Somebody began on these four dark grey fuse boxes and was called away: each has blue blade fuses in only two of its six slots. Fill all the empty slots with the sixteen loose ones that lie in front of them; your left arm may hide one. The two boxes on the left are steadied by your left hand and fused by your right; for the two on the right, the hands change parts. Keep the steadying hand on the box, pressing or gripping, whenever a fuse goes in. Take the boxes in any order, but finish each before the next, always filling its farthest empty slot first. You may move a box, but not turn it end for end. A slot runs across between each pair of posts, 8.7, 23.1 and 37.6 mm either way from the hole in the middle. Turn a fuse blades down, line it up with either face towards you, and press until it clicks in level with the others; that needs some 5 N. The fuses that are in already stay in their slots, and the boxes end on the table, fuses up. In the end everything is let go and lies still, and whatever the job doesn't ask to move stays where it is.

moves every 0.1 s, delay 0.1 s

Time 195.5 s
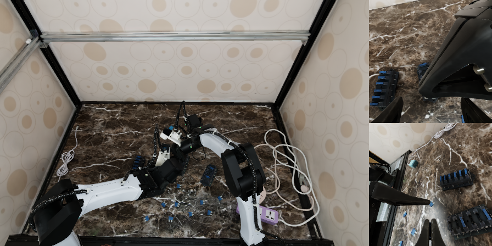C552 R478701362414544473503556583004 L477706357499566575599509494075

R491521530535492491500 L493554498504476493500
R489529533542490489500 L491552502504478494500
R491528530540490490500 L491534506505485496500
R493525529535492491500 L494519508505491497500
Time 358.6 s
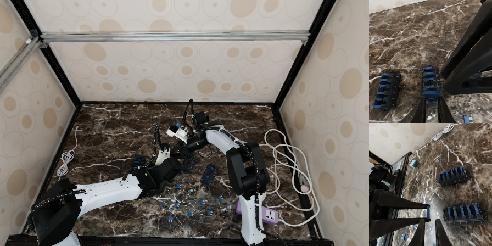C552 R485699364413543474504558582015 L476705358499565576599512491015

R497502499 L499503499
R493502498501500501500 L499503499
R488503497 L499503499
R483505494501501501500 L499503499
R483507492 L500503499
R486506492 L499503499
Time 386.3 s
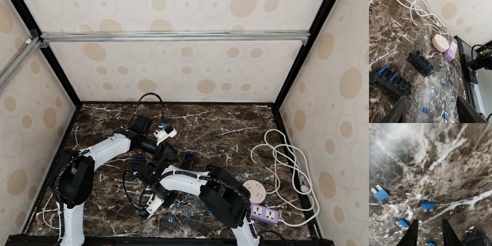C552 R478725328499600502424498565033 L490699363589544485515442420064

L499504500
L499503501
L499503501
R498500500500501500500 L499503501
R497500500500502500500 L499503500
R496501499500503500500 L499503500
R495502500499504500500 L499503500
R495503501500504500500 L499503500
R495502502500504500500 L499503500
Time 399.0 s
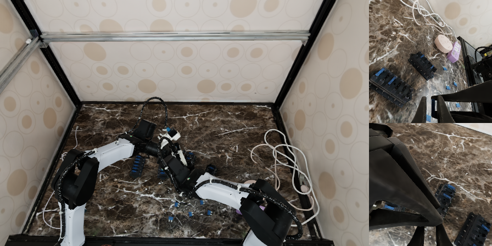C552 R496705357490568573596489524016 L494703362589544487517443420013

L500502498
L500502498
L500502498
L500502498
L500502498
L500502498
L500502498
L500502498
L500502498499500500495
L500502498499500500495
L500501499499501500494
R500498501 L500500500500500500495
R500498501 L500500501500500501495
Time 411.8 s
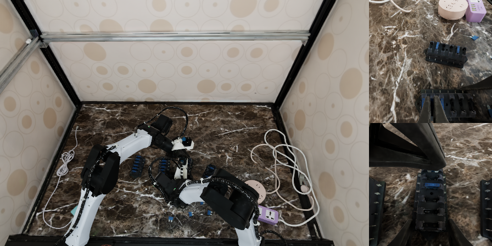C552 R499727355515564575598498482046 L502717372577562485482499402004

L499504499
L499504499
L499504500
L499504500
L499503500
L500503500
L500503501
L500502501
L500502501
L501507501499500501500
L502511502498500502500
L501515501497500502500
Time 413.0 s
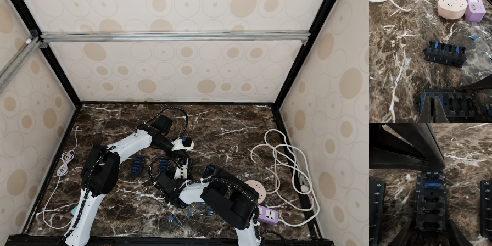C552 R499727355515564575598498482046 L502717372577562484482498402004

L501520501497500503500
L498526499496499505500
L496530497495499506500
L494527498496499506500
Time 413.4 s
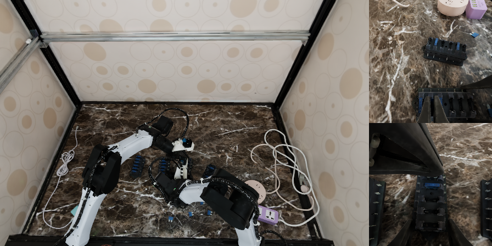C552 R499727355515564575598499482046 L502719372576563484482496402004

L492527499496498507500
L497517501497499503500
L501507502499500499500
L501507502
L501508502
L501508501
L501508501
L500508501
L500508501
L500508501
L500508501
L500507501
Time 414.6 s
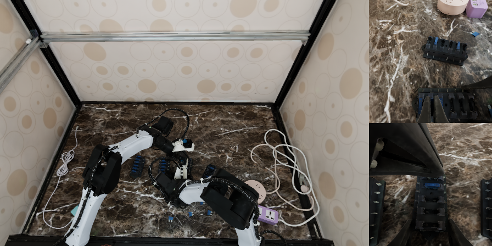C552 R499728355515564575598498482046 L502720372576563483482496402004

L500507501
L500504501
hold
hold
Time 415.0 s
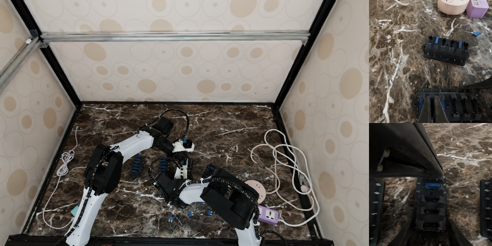C552 R499727355515564575598498482047 L502721372576562483481496402004

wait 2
L484537489493498513500
L468572478487496525500
L456593475487495533500
L444612472486494540500
L433624459480495547500
L422633447476495553500
L426627453479495550500
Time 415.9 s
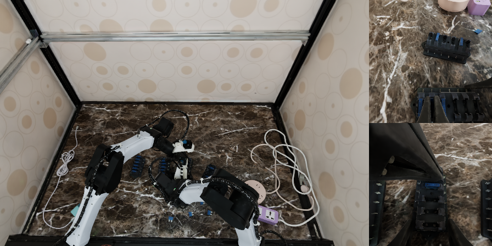C552 R499727355514564575598498483047 L502723372575563482482494402004

L428625459482495549500
L427623455481495549500
L427621451480496549500
L427621453480496549500
L427623454481496549500
L452584471487496533500
L478544488494497517500
L491521495498499508500
L504496501503500498500
L503498501
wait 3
L501501500502500500514
L500501499501500500506
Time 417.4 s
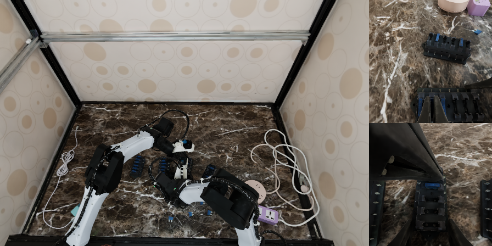C552 R499727355515564575598498482047 L502723372576563482481495402006

hold
hold
L498501499
L497501499
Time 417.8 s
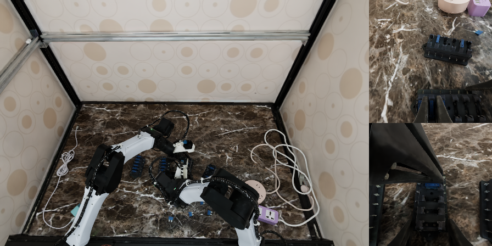C552 R499727355515564576598498482047 L503723372577562483481496402010

L497500499
L497499499
L498498500
L499493501502500501500
L499487502503499500500
L495481505504499499500
L491475508505500498500
L479470515505500497500
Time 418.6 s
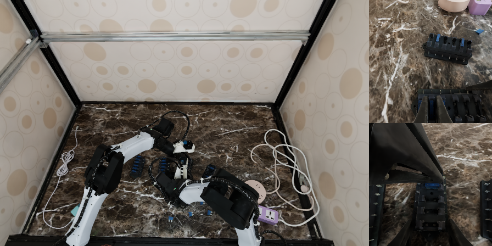C552 R499727355515564576598499482047 L503723372576563484481497402010

L470466519505501496500
L459464526505500495500
L454463531506500495500
L465463526507502493500
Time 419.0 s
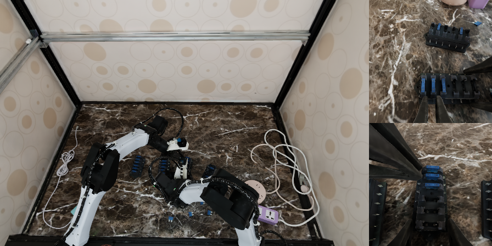C552 R499727355514564576598499482047 L493722376575565485483496402010

L479466517506504493500
L493473506504505493500
L502478500502505493500
L505482499501504493500
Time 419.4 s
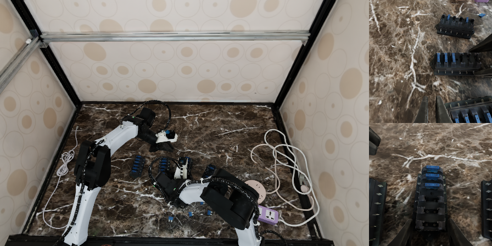C552 R499727355514564576598499482047 L484717383575566489484501401010

L506482500501503493500
L506482502502503492500
L506481502502503492500
L506483502501502492500
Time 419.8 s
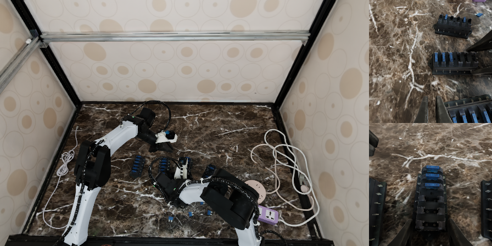C552 R499727355514564576598499482047 L484717382575565488483502401010

L505487501500502494500
L503492499499501496500
L502497499
L500502499
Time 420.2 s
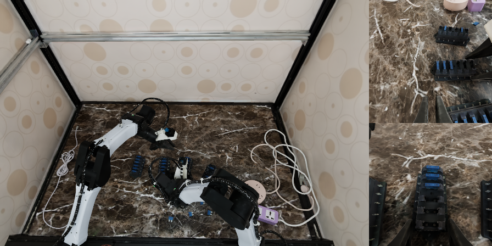C552 R499727355514564576598499482047 L485712383578561487481504402010

L500503499
L499503499
L499504499
L499504500
L499504499
L499503499
L499504499
L499503500
L499503500
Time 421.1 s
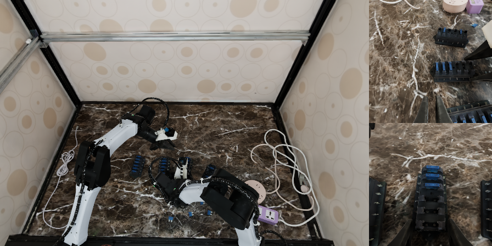C552 R499727355514564576598499482047 L486712382579560487481504402010

hold
hold
hold
R500500500500500500519 L500501500500500500506
R500500500500500500519 L500501500501500500506
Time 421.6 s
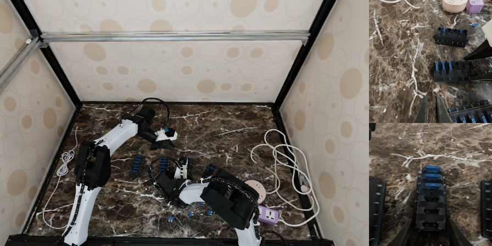C552 R499727355515564576598498482049 L486713382579560487481503402011

R499500500500500501513
hold
L500497502
L501497502
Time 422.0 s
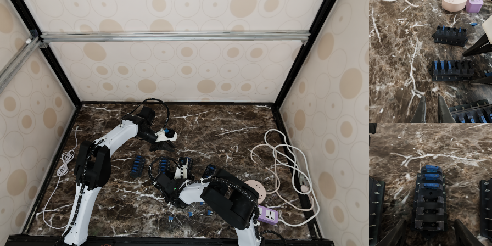C552 R499727355515564575598498482064 L485714382578561486481502402015

R498497498 L500497502501499500500
R498495496 L499497501
R497491492 L497495499497497500500
R497488487 L496493498495495500500
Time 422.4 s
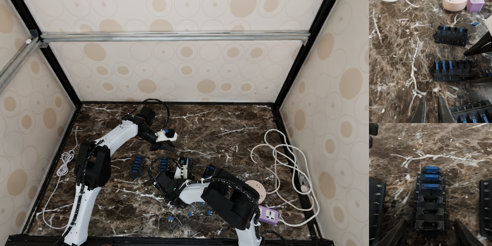C552 R499726354515564575598499482064 L485714382579560487481503402015

R496485484 L494489497493492499500
R497484483500500498500 L491483498492489498500
R499484485496496493500 L490474500492488496500
R501486487492492488500 L490465504493487495500
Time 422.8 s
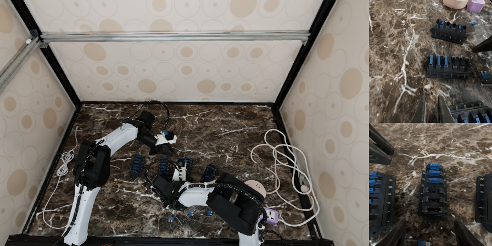C552 R497722350512565575599500484064 L483718379578561485488491401015

R503489489482482478500 L492463504494487494500
R502493489473472471500 L492465501492488493500
R502497488465462467500 L493468499491488493500
R505500486460455465500 L493469500491488493500
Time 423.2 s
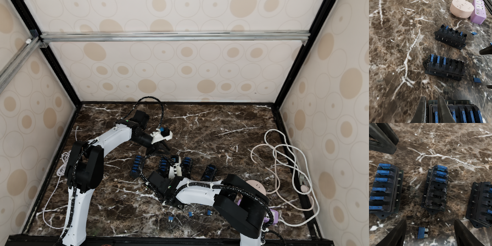C552 R495716348512573568599484500064 L480714378580559489500482402015

R506502483458449467500 L492470500491488493500
R505503480457444470500 L492468501491489493500
R504507477457441475500 L492468501492489492500
R504510476456439479500 L492468500492489492500
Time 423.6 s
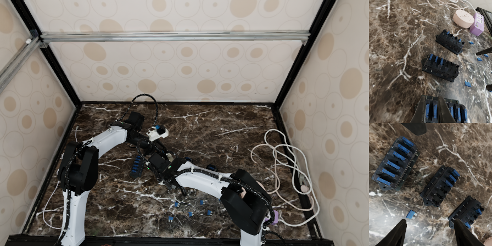C552 R495710349508589545581468548064 L477712377582556492512470405015

R504514474458440485500 L492469499491489492500
R503514473459441490500 L493468500491490492500
R503516474466451495500 L493468500491490492500
R501517476472460498500 L492469499491490493500
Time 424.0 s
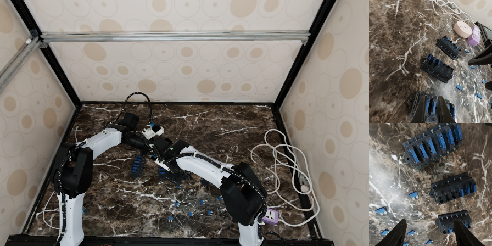C552 R495708349503598517542483589064 L474709376585553495521458412015

R502521478479473499500 L491470499491491493500
R501523482485483499500 L492470499492491493500
R501523486489490499500 L493471500493492493500
R502525488491494499500 L493473498494493493500
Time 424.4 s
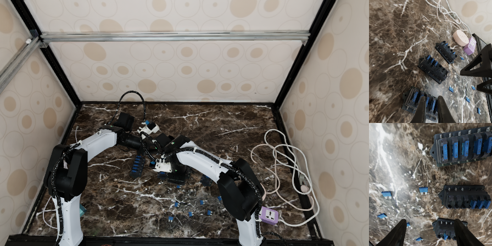C552 R495710347501600505518495598064 L471706375587550498528447420015

R503526489491496498500 L496474500497495494500
R503526490492497498500 L497477501499497494500
R502522491492497498500 L499478502501498495500
R503520491492498498500 L500480502502499496500
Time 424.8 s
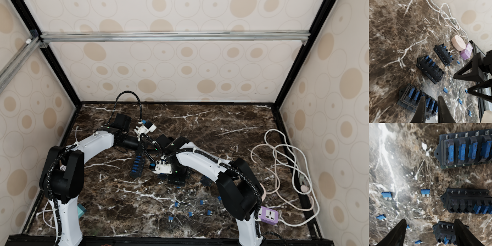C552 R494712347500600503516497599064 L470704374588548499531441426015

R503519491492498498500 L500481501503500496500
R503518490492498498500 L500480501504500496500
R503518491492498498500 L499482501504500497500
R504518490492498498500 L499488501503500498500
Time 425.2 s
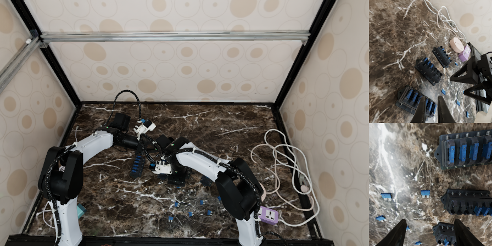C552 R494713347500600503515497599064 L470702374589546500531441426015

R504516491493498498500 L500495501
R503509493496499498500
R501502497 L500503500
L500503500
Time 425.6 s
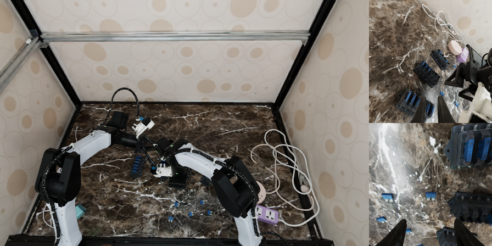C552 R495717345502600497514502599064 L469699374590544501530442424015

L500503500
L500503500
L500503500
L500503500
L500503500
L500503500
L500503500
L500503500
L500503500
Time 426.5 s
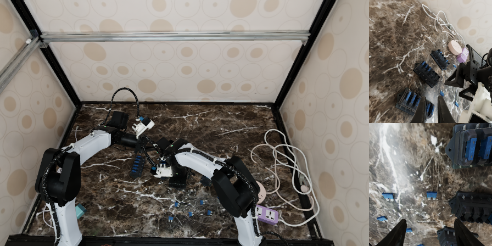C552 R495717345502600497514503599064 L469699374590544501530442424015

R499502501501500501494 L500503500
R499505502501501501494 L500503500
R497512503502501502489 L500503500
R495517505503502503489 L500503500
R494521506503502503489 L500503500
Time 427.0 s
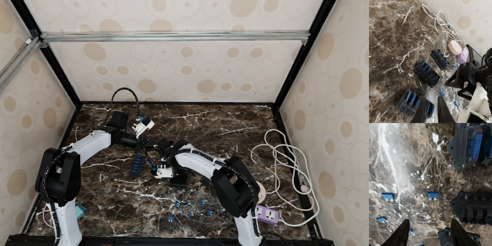C552 R496719344503600496514503599053 L469699374590544501530442424015

R493522507503502503489 L500502500
R493520507503502503489
R494517505503501503491
R495510505502501503495
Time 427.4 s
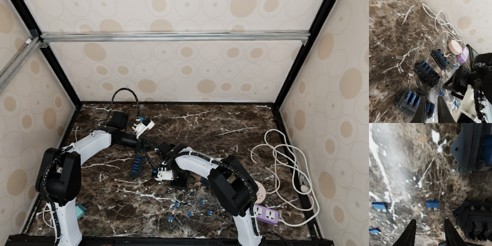C552 R496725344502600497514503599037 L469699374590544501530442424015

R495506505502501502500
R495504505
R496503504
R496503504
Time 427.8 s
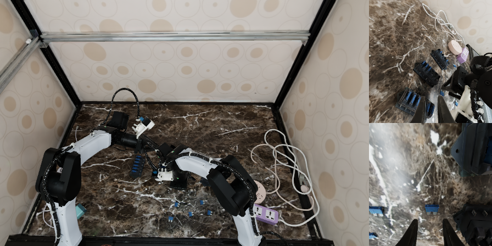C552 R495726344501600498515502599034 L469699374590544501530442425015

R496503504
R496502503
R497501503
R498500502
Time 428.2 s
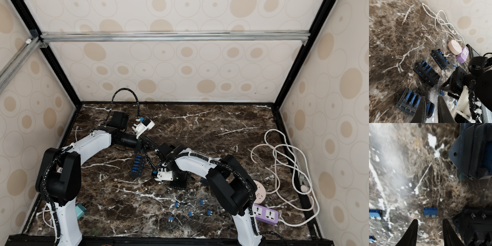C552 R495727345500600499515501599034 L469699374590544501530442425015

hold
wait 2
R500501501
R501503501
R502506499499499499500
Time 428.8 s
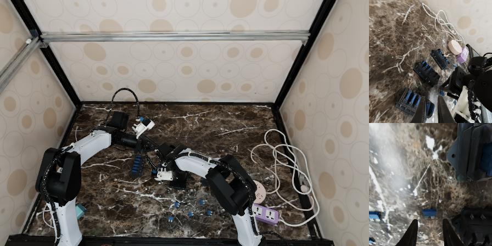C552 R494727345500600499515501599034 L469699374590544501530442425015

R504510497498499498500
R505511496497499497500
R505510495497499497500
R505507496
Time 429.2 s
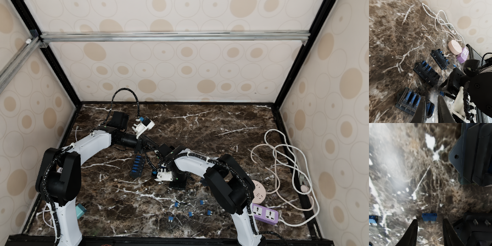C552 R495729345501600498515502599034 L469699374590544501530442425015

R504503497
R504502497
R503502497
R504502497
R504502497
R503502497
R503502497
R503502497
R503502497
R503502497
R503502497
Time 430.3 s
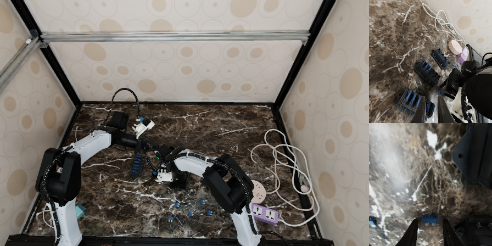C552 R495730345502600497515503599034 L469699374590545501530442425015

R503502497
R503502497499500499494
R503502497499501499494
R503502496498501499489
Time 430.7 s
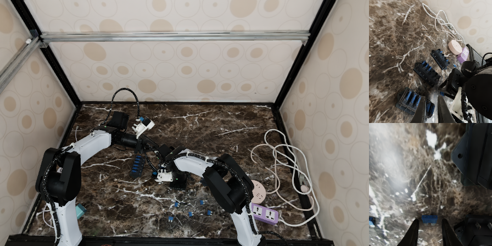C552 R495730345502600498514502599030 L469699374590545501530442424015

R503502496498501500489
R502502496498501500489
R502502496498501500489
R502502496498500500491
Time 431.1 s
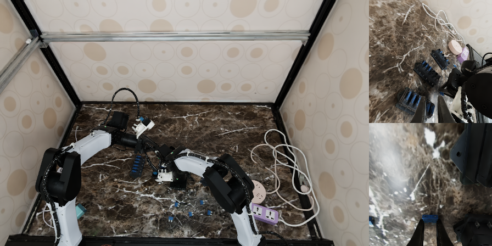C552 R495730346502600498515502599016 L469699374590545501530442424015

R501502496498500499492
R501502496498500499494
R502502496498500499495
R501500496498500500504
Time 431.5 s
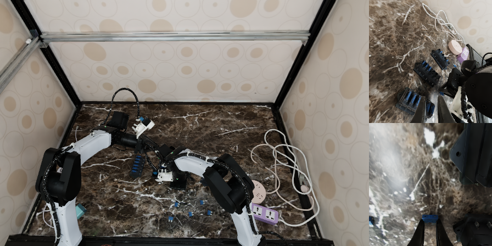C552 R495730346502600498515502599016 L469699374590545501530442424015

R501498496
R501494496
R501490496
R501485496499501499500
R501480498500502500500
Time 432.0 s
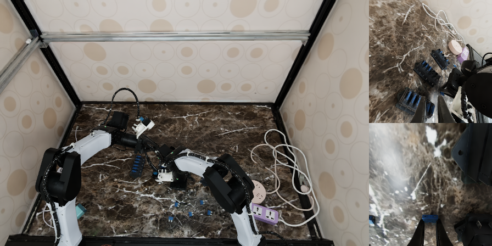C552 R496730345503600496515503599016 L469699374590545501530442424015

R497474505508508502500
R493467513516514504500
R490458522529526509500
R485450531539535514500
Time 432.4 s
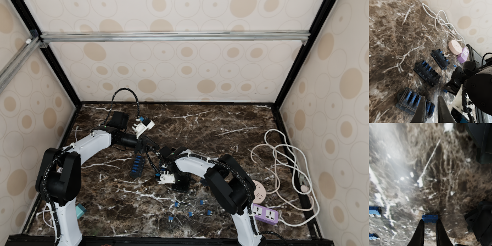C552 R499728342507600496522502598016 L469699374590545501530442424015

R482446538545543521500
R479443545548548528500
R479442548549552535500 L503500498500501500500
R479439549549553540500 L507501495500502500500
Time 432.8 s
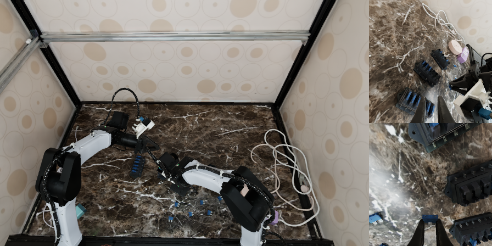C552 R500721343503597526554477581016 L469699374590545501530442424015

R477438548545548543500 L520501485500506500500
R477437546542543545500 L531501476500510500500
R478442540534533538500 L543501466500513500500
R480446534528524532500 L545501463500514500500
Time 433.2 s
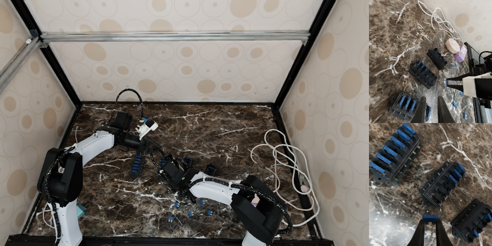C552 R499716348498583556586473543016 L475699371589545496526442423015

R480451528522515524500 L532501473500510500500
R483456523518510519500 L519501483500506500500
R484458519515507516500 L508501494
R485459518514506514500 L502501499
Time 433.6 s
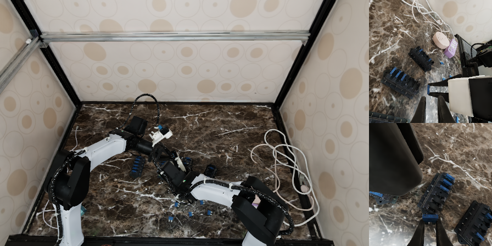C552 R498714351496577564593480530016 L486699362588545486516442420015

R485460517514505514500
R486463516513504512500
R487471513510502510500
R489481510506501507500
